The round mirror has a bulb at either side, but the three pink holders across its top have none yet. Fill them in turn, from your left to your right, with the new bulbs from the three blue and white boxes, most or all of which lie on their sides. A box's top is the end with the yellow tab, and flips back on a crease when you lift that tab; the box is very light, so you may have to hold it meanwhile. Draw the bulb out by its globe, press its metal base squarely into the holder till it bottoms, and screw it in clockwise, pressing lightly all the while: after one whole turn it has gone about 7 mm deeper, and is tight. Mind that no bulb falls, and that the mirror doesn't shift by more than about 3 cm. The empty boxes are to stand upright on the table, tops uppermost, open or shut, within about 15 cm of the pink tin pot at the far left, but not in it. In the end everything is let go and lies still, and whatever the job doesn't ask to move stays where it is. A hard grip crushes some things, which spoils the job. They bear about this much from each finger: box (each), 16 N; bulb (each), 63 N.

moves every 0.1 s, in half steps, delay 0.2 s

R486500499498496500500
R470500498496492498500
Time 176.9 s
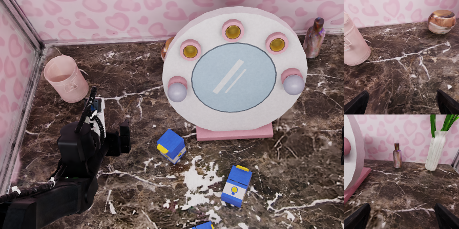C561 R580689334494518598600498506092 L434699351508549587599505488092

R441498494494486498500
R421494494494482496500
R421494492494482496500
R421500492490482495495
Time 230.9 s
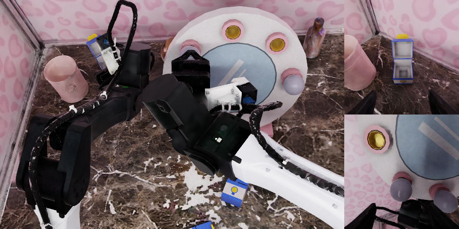C561 R490649351501538593501593462075 L434694390451546574584502554071

R500498502499442344500 L505498488498502500500
R500498502499440340500 L512498475496504500500
R506500494500452380500 L522496448492510499500
R509500485498464422500 L535492423488516497500
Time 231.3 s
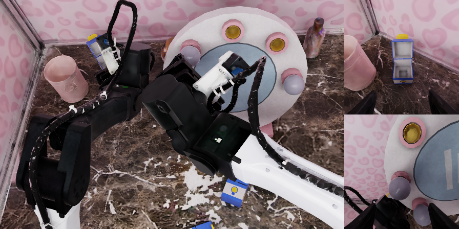C561 R490649351502538593566569470075 L434694390451546574584502554071

R513500481499476458500 L538476417488518495500
R518496469500476476500 L541460421491518493500
R521498456501472484500 L540466419489518491500
R526500448501468488500 L540480409485520493500
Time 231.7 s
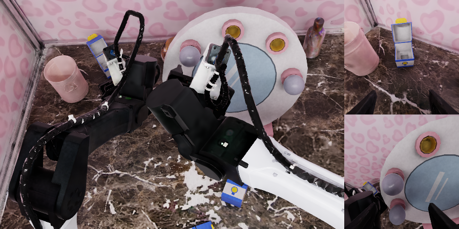C561 R493651348503539592592535482075 L439695380456552573587507548071

R508492465502474496500 L529492432487514493500
R506490466504472496500 L527494430488514495500
R509498459504468494500 L529494424485516493500
R522510442501464490500 L534494407481518493500
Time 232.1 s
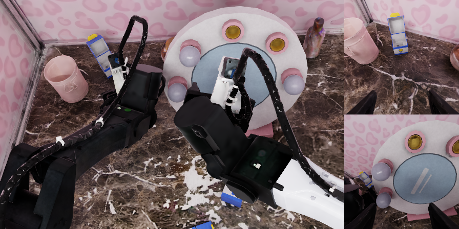C561 R500651340496540592596527492075 L445692370463557574591507540071

R509498459504470494500 L529488428487514493500
R507490459506470496500 L529488430487514493500
R511496455506466494500 L529498422484516495500
R522510442505464490500 L532502408480518495500
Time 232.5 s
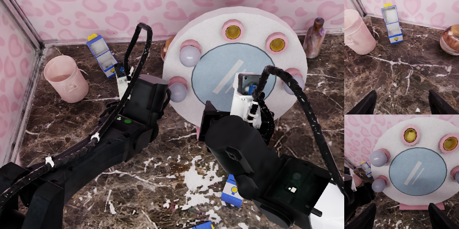C561 R506653331487541590598522504075 L450690360471562573594507532071

R526502436507462489500 L542498409478522496500
R526498436509460491500 L542500417475522494500
R524500438509460489500 L539506423474520496500
R524504438511460489496 L541508427470520496500
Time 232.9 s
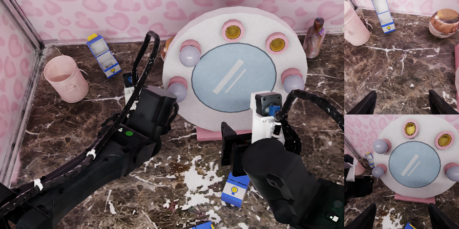C561 R513654320477541588597516519075 L457689349479568570597508522071

R524506438511460487500 L545502433470522496500
R524512438511460485500 L548494440472522494500
R528512436511462485500 L552494438472522496500
R529516434511462483500 L553498434468524496500
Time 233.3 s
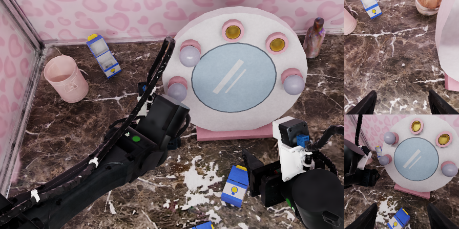C561 R520654309463537585593510536072 L464690340486577562599510509071

R524520440509464483500 L548502436470522498500
R515518455505470484500 L549508432464522501500
R508520465503474486500 L551516426458524503500
R498520476501480488500 L542516437464518503500
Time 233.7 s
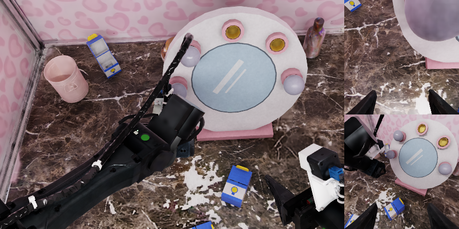C561 R528654298453532582587502549072 L474688333495584554600508496071

R493520486499486490500 L541514433462520503500
R488514495498490494500 L543514427460520505500
R486508499498492496500 L538510437466518502500
R488506501498492498500 L541512431462518505500
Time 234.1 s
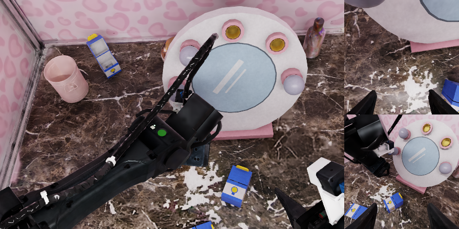C561 R530655294449533580584497555072 L483689326500591541598507484071

R488506501498492498500 L541512425458520507500
R488504503498494498500 L536510437464516507500
R490502503 L539514429460518507500
R494498502 L537514427459518509500
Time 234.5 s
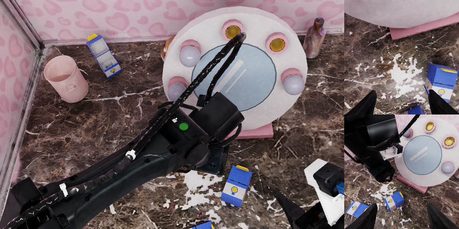C561 R530656294448534578582497557072 L492689319503596527596504473071

R498492502 L534512435465516509500
R500488502 L530520442469514508500
R502488502 L520524448473510510500
R502490502 L521526458477508510500
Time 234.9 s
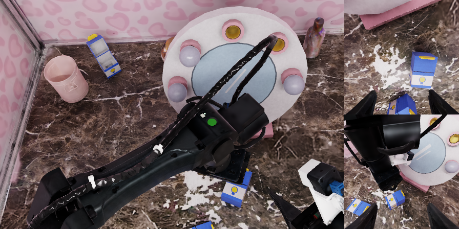C561 R529658294447536577581496558072 L501690312503599513594501465071

R500490502 L520524465478508508500
R500490502 L514520467480506507500
R500492500 L506512472484504505500
R502494500 L502510474486504505500
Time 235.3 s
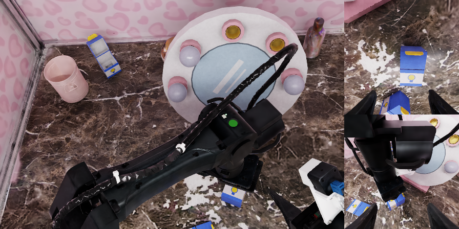C561 R529657294447536577581496558072 L506694308501600504592501461071

R502494500 L500510476488504505500
R500494500 L504514478488504505500
L504516478488504507500
L504516478488504507500
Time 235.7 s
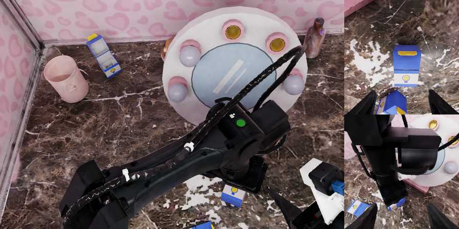C561 R529657294447535577581497558072 L508695307501600501592500460071

L499510480490502505500
L493506480490502505500
L491502483490502505500
L491502483492502505500
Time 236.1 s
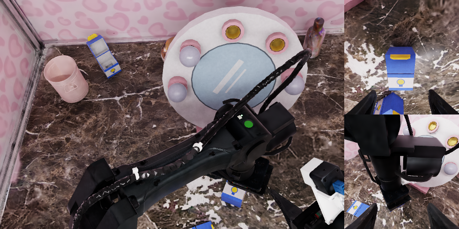C561 R529656294446534577581497558072 L510697307500600500591500459071

L491504483492502505500
L489504483492502505500
L489504485492500505500
L491504487494500504500
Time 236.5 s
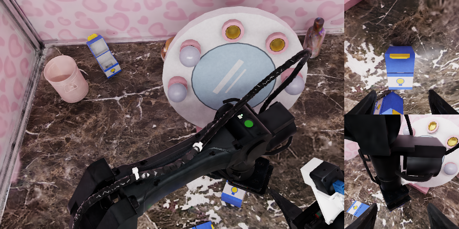C561 R529656294446534577581497558072 L510697306500600499591499459071

L493504490
L496504494
L498504498
L498504500
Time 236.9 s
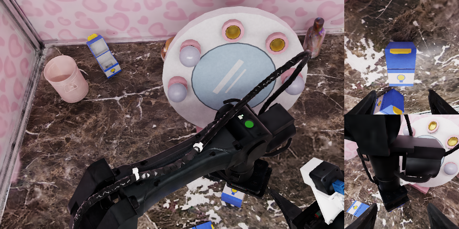C561 R529656294446534577581497558072 L509697305499600497591500459071

L498504500
L498504500
hold
hold
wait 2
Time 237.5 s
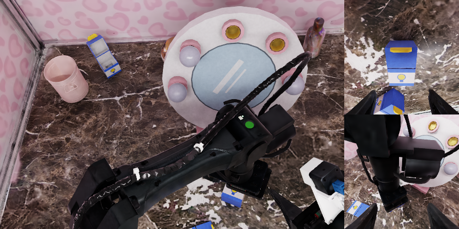C561 R529656294446534577581497558072 L509697304498600497591500459071

hold
L502514502
L502528504
L502544504
L506552506
L509552507502500496495
L511550509504500494495
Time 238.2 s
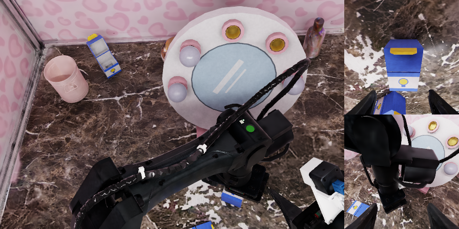C561 R529656294446534577581497558072 L508702303496600495591502459071

L513540509504500494495
L513532509506500494495
L513518511506500494495
L511508509504500494495
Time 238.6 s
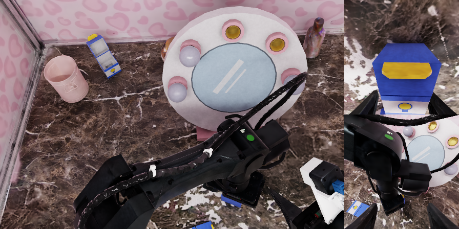C561 R529656294446534577581497558072 L507710303495600495591502459065

L511500507504500494495
L508498505502500496495
L504498506502500498495
L504496506502500498495
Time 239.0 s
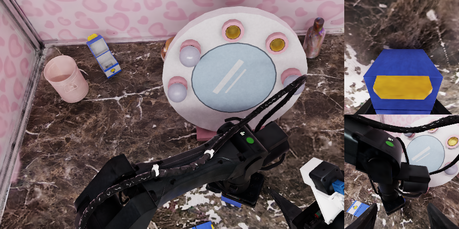C561 R529656294446534577581497558072 L508712304497600496591501459057

L504496506502500498495
L504496504502500498495
L504496504502500498495
L504496502500500498495
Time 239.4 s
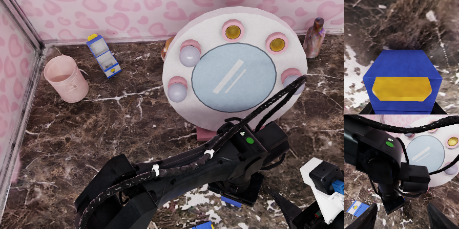C561 R529656294446534577581497558072 L508712304497600496591501459050

L502496502
L502496502
L502498502
L502498502502502500495
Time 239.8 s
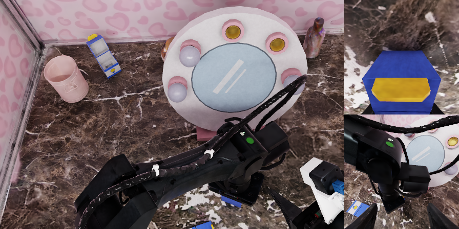C561 R529656294446534577581497558072 L508712304497600496591501459046

L502498502502502500508
L502496502
L502498502
hold
L502484500502500498500
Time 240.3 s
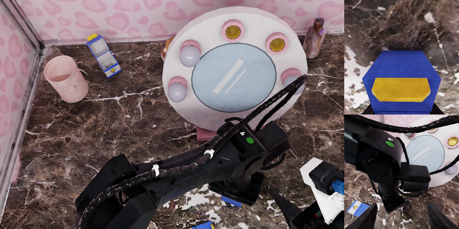C561 R529656294446535577581497558072 L509712304497600496591501459046

L500472502502500496500
L502444502505502492500
L502420502509504487500
L502402504516510477500
L505390508524512466500
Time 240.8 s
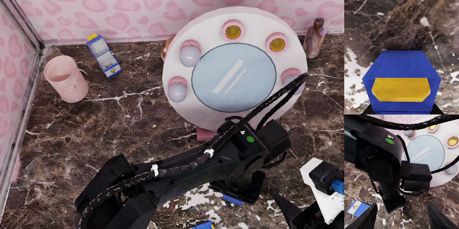C561 R529656294447535577581497558072 L509711304499600497591500458046

L503396508529516462500
L505410508531516460500
L511422511535516459500
L515424517537516457500
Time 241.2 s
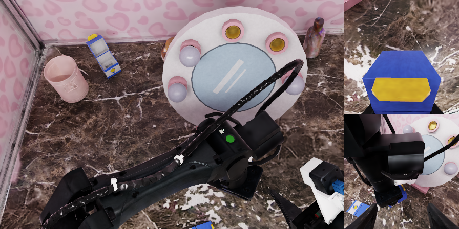C561 R529656294447535577581497558072 L510696305514599507587491452046

L520434521539516457500
L522442525541516455500
L524452528543516455500
L524456530545514455500
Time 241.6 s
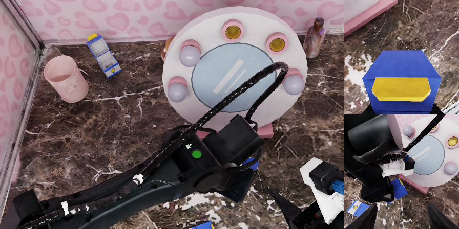C561 R529656294447535577581497558072 L510688305532593518581483443046

L528452532549514452500
L530446532551512450500
L532440534552512448500
L533434536554510448500
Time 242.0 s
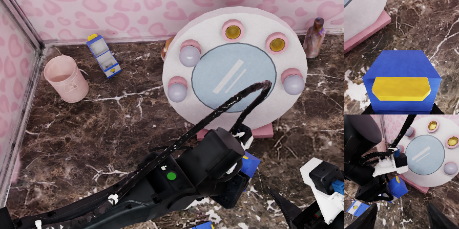C561 R529656294447535577581497558072 L510687306548583529573481434046

L531430536556508448500
L530426534558508448500
R498502504 L528420534560506448500
R496502506 L524416534560504448500
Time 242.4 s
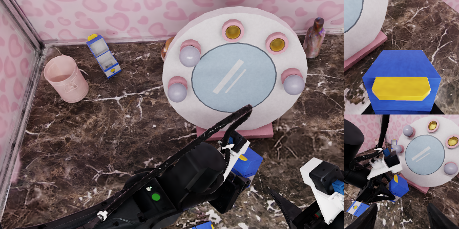C561 R529656294447535577581497558072 L512687307563567540565482426046

R487506517 L522410534562502447500
R482506527 L518410533562502445500
R476504534 L516414531562500447500
R474498534504498504500 L512422525559498450500
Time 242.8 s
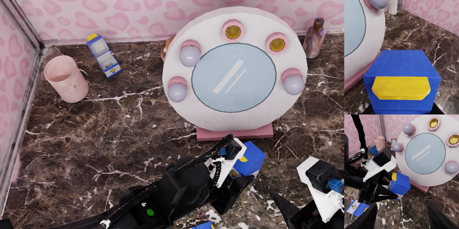C561 R528658296447537577582496558072 L514684310575545549559488420046

R480490523506498506500 L509424517547498459500
R485486517509498507500 L503420514543498461500
R487484513509498507500 L501420512540496465500
R487486517508498505500 L497438508530496472500
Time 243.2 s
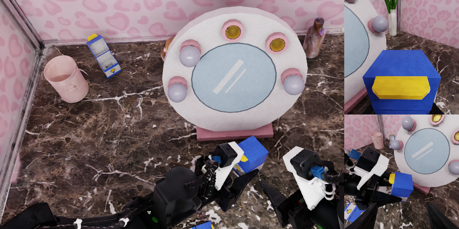C561 R525661300449539576582496557072 L517681313581523554556496417046

R485494519506498504500 L492454505521496480500
R485496519 L490458503515496483500
R485496517 L488466503511496487500
R487492517504498504500 L488474501509496489500
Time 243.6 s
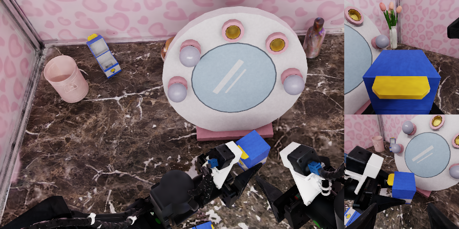C561 R523660302448537577582497557072 L518676314582510556556500417046

R487488517506498506500 L488478501507496491500
R489486515506498506500 L490478501507498491500
R491484511506498506500 L494480502505498492500
R494482506506500506500 L496484502504498494500
